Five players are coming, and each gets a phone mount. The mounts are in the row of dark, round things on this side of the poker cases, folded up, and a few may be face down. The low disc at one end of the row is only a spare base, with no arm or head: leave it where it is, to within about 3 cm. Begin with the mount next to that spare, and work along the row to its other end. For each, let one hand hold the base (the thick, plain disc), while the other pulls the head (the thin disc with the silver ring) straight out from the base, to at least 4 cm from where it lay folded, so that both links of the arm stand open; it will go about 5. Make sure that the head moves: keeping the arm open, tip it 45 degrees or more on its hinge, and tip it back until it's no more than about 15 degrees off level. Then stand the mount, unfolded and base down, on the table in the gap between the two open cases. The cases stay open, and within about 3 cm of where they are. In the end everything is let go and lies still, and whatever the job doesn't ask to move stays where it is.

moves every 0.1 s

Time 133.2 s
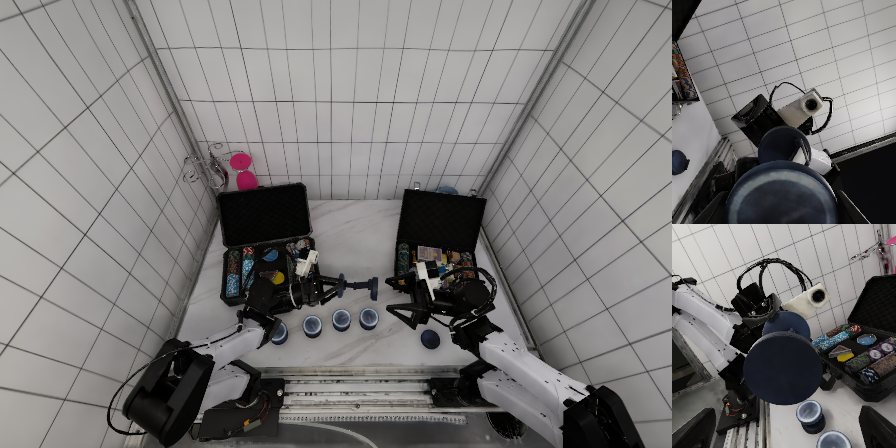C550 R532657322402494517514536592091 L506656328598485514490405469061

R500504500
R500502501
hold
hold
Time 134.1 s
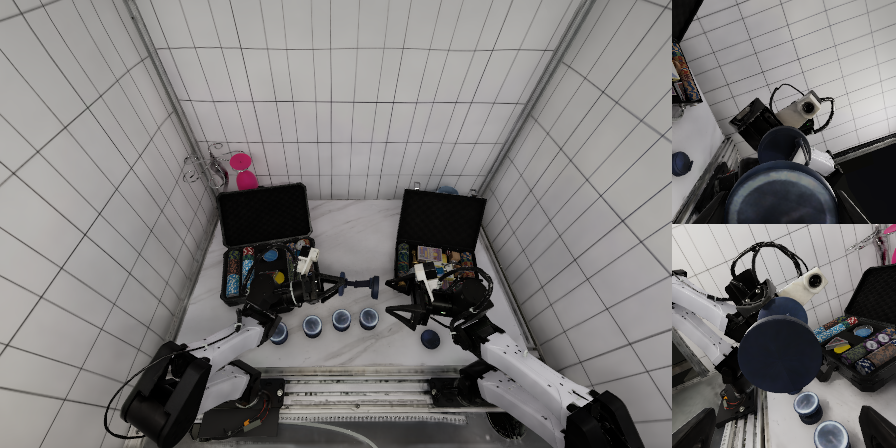C550 R532659322402500519517536592091 L507654330598488514493406466061

R498505504496506481500 L498507523503500523490
R497515503494506477500 L497518534501500527490
R498527503491507475500 L496530537498501529490
R499530502491506479500 L496537527494502524490
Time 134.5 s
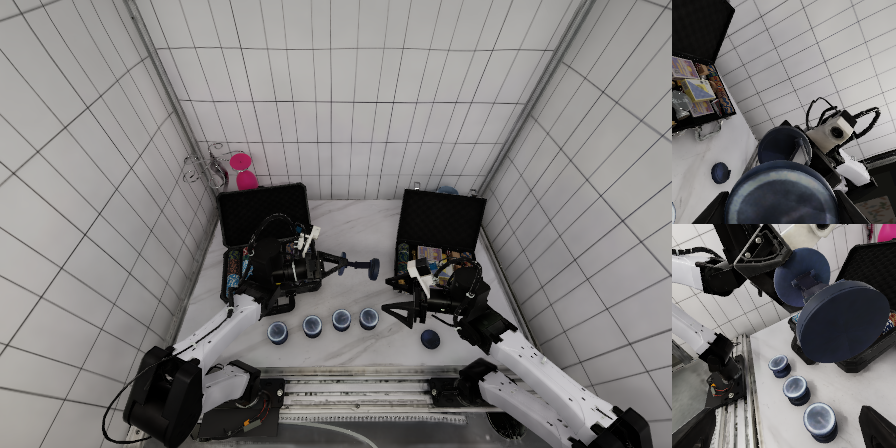C550 R531660323404518523528535589091 L507651342598508517515410458061

R500531502492507479500 L495542525493502524490
R500528503494507479500 L495539525495502524490
R500521504496506482500 L495530525498502521490
R500520505497506482500 L493530528499501521490
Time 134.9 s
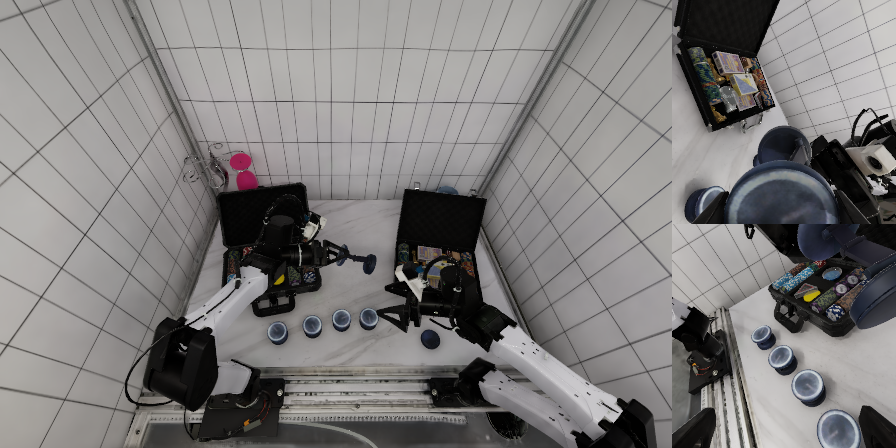C550 R531669323411538526540535585091 L507658353594529517533415459061

R501520505497506482500 L492534528499501521490
R500516503497505484500 L492532527498501520490
R500515504498505484500 L491534528498501520490
R500516505497506483500 L491534528498501521490
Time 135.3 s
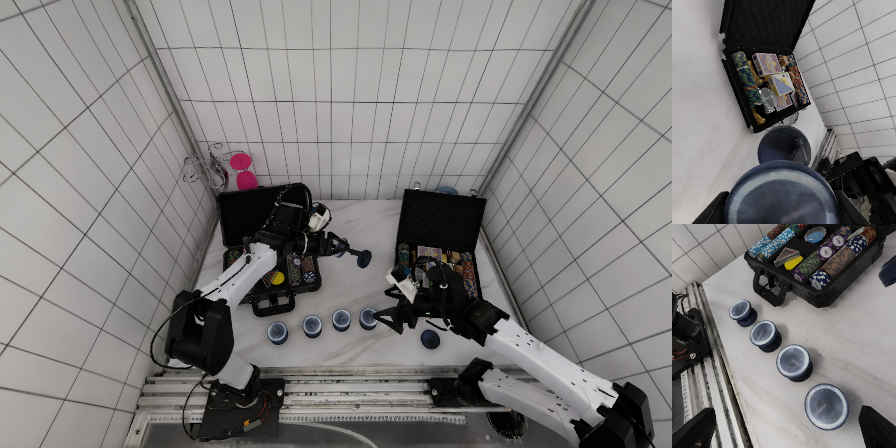C550 R531677323421555527549531581091 L506664364587547517549425457061

R499515504498505484500 L491531527499501520490
R499515505498506483500 L491533528499500520490
R500515505498506483500 L490534528498500521490
R499513505498506484500 L491532526498500520490
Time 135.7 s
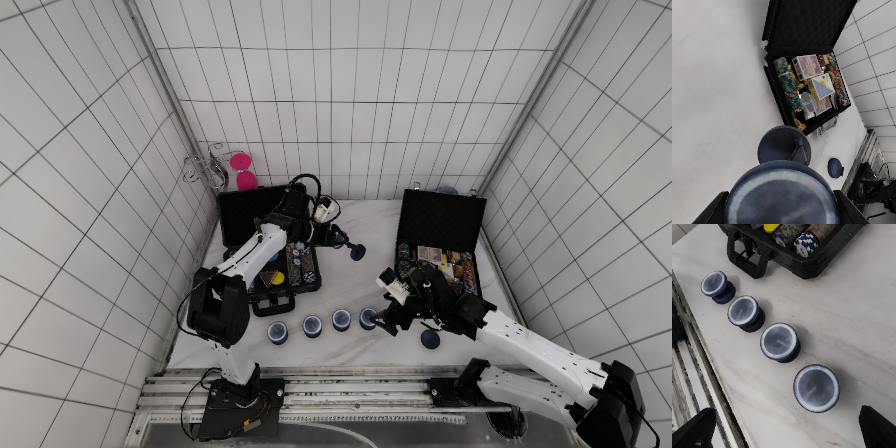C550 R530684323433569527557524579091 L505670376576562520563437454061

R500514506497507484500 L492533527497500521490
R500515505497508483500 L491535526497500522490
R500513505497507485500 L493532522497500520490
R500516505496508483500 L492535519497500522490
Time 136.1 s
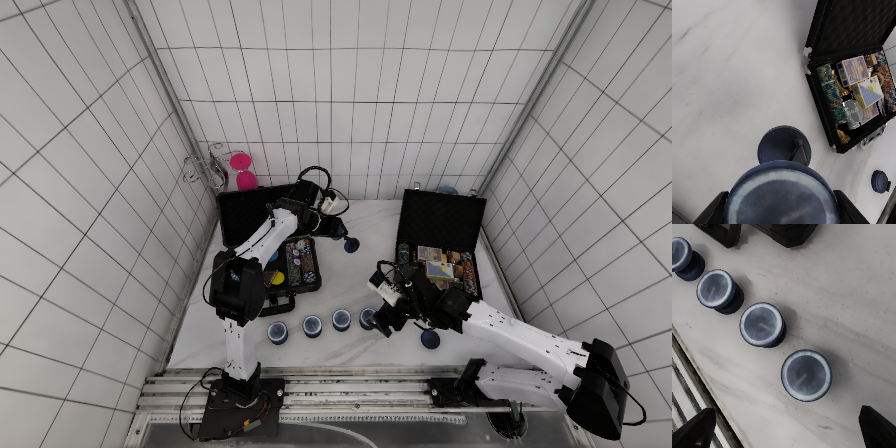C550 R530690324448581526564516575091 L504677388562575524575453453061

R500517505496508482500 L492536516496500523490
R499513504497507486500 L492530511496500519490
R500515503497508484500 L492531506496500521490
R501515504497508484500 L490531501496499522490
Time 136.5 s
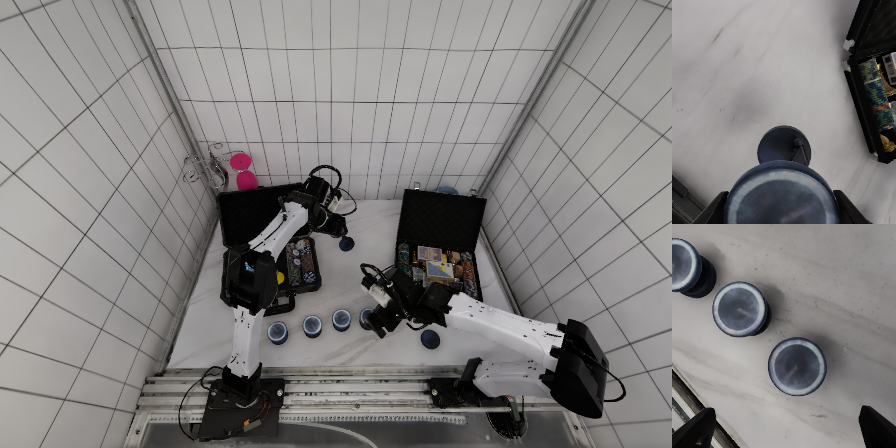C550 R530696324464590525569508572091 L504683394547585526582469452061

R498512504497507486500 L492526500496499520490
R500511503498506489500 L492528496496499518490
R501508502499505492500 L490527494495499517490
R500507501500504494500 L490526493496499515490
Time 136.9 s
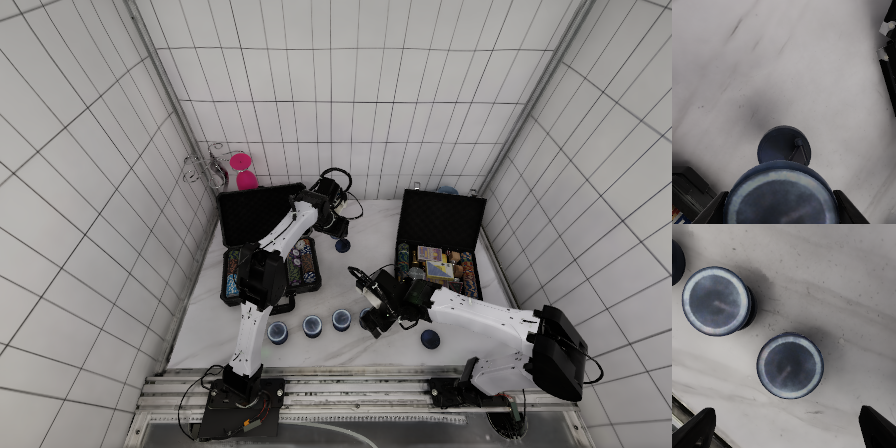C550 R531701325476594523572502569091 L503687395532591527586484451061

R499506502500504495500 L491524494496499513490
R498506502500504495500 L492523494496499512490
R497503502500503497500 L493522494495499510490
R497503501500502498500 L493522494495498510490
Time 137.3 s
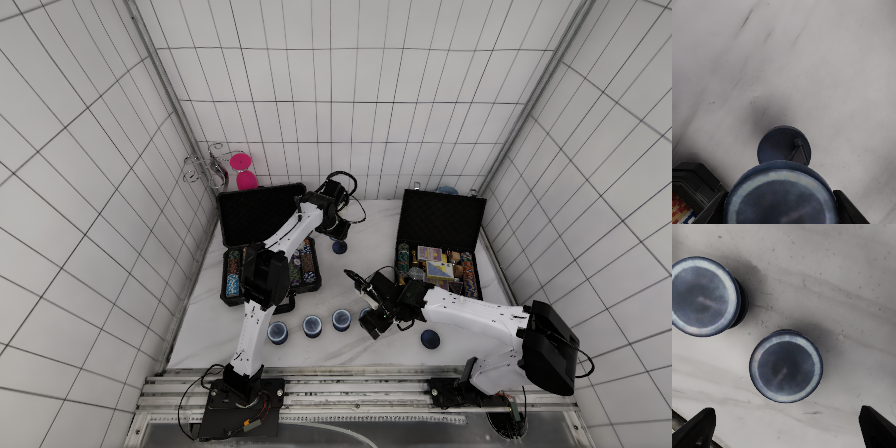C550 R531704325480595523574499568091 L503690396524593529587493451061

R497503501 L493522493496498511490
R497503501 L494518493496499509490
R496503501 L495516493495499506490
R496502501 L494514494495499504490
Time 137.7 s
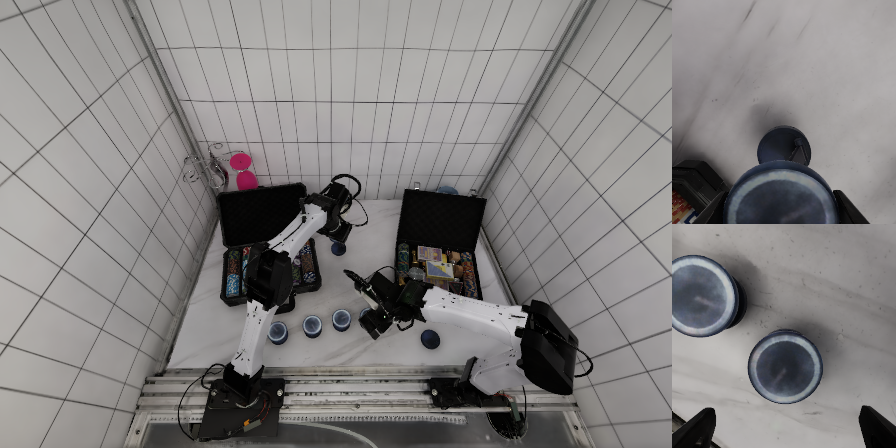C550 R531704325481596523574499567091 L503691395518594530587498451061

R496501501 L493513494495498503490
R496501501 L494513494495498503490
R496501501 L494513493494499503490
R497500501 L495513494495499503490
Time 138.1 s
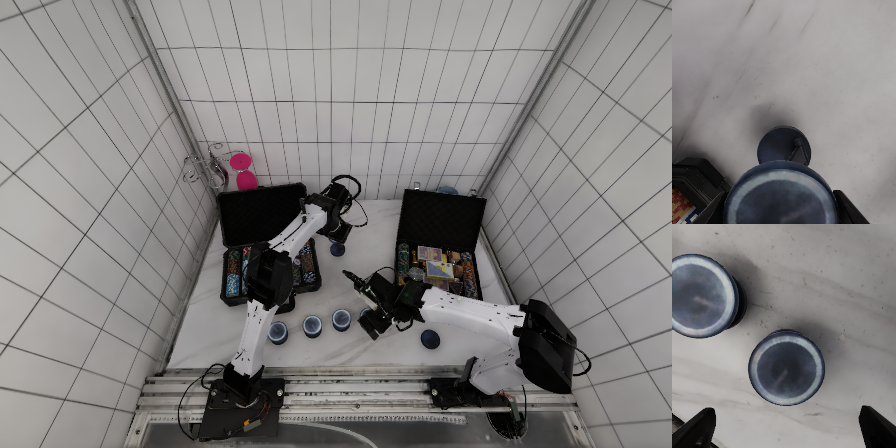C550 R531705325482596523574498567091 L502693395517595528587499451061

R497499502 L496510495496499502490
R498498502 L498504497
R498498501
R498498501
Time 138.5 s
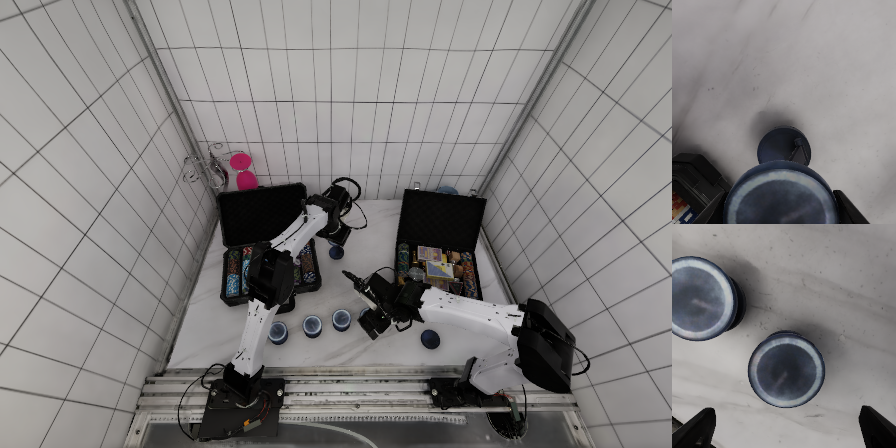C550 R531705325482596523575498566091 L502695394515595526587499452061

R498498501
hold
hold
hold
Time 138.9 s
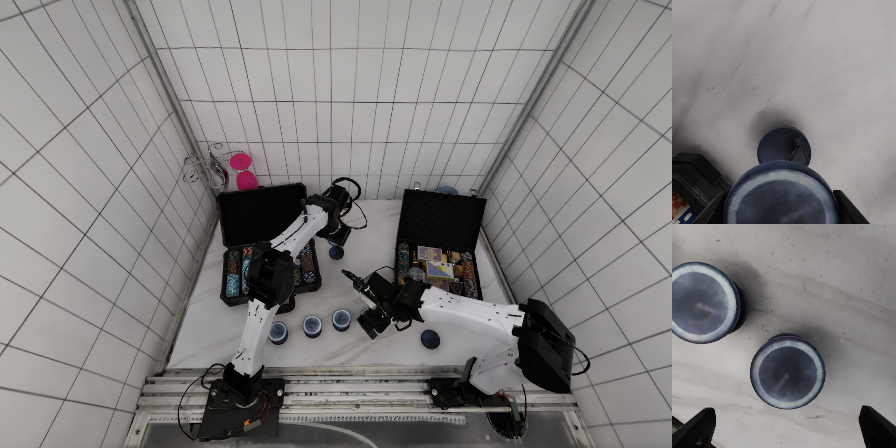C550 R530704325481595524575498566091 L502695394515596526588499452061

hold
R499507502 L499503500
R496514504 L499506500
R494524507 L500508500
R494532508 L502507502
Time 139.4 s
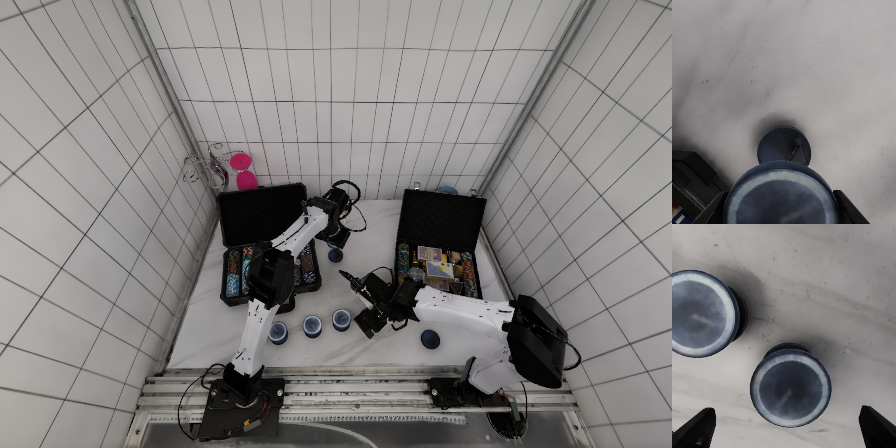C550 R528708327481595523575498567091 L501698392514596523588499452061

R497530506 L502502504
R499524504 L502498505503500498490
R500512503 L502495505503500498518
R501506502 L502495503502500499518
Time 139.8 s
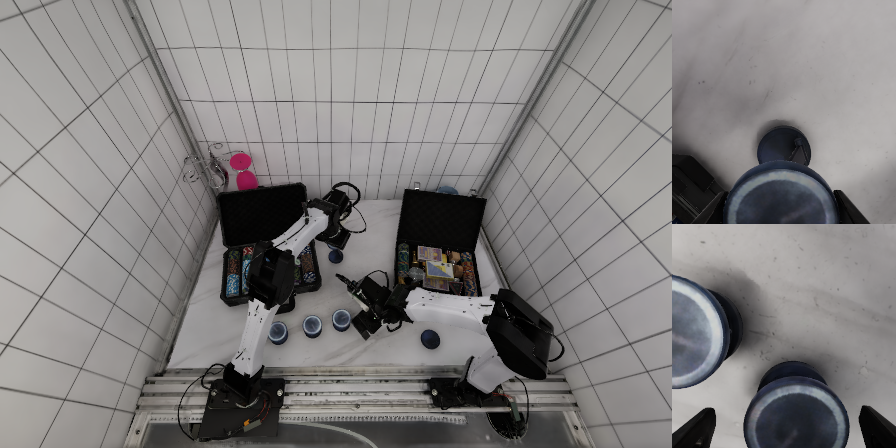C550 R526714328481595524575498567091 L501699393514596524588499452069

R504506500 L502485502502500499517
R506506499 L501477500
R507507498 L499467498502501497500
R506506498 L498464493502502496500
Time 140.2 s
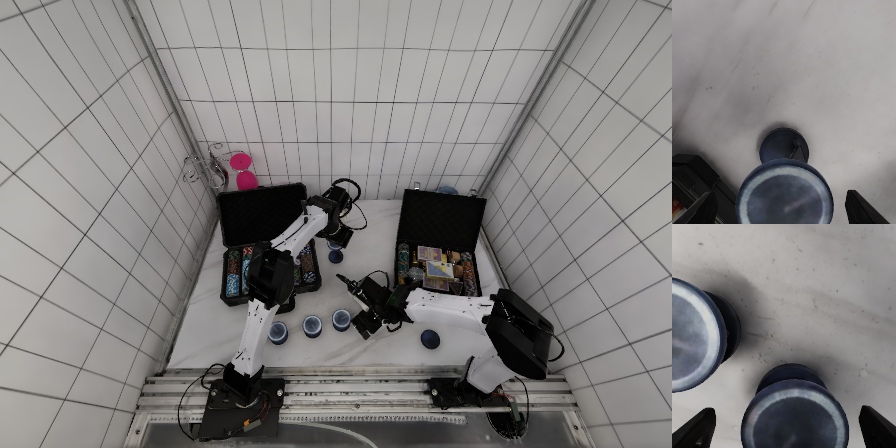C550 R527715328481595524575498566091 L502695393515596525588499452078

R504503499499500499460 L498467483503504492514
R501501499499500500460 L499468476505506488514
R500501499499500500460 L499472470507508484508
R500501498499499500460 L502473474509509481500
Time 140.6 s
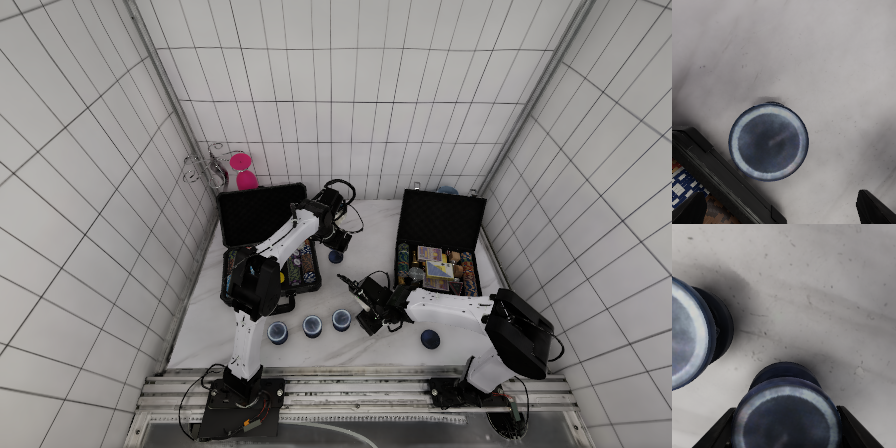C550 R528715329482595524575497566061 L499689384524594526586492449092

R500498498499500500460 L506475477511510480500
R500496499499500500460 L509474479511511479500
R499481498498500505490 L510474478512511479500
R499466498496501510490 L509473478512511479500
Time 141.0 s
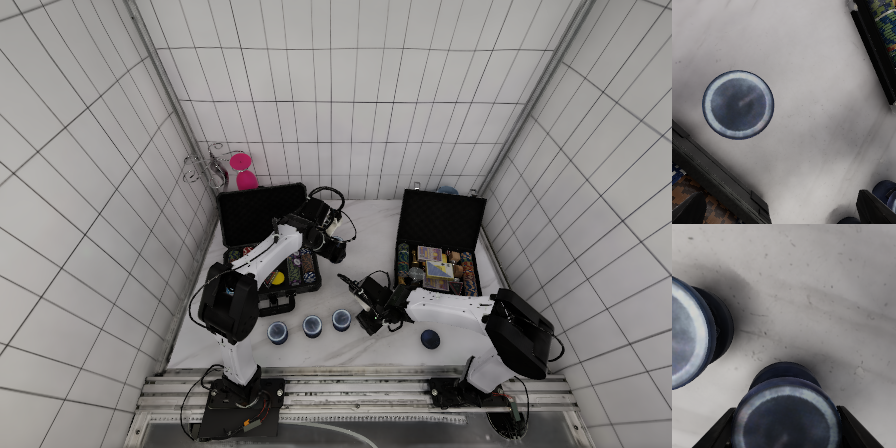C550 R528715328481595523575499566061 L498684374541586530580482443092

R498452498495502517490 L509473478512511480500
R494440500495502523490 L509473479511511480500
R490447500497501521490 L509477485510509484500
R487450498496500522490 L508478483509510484500
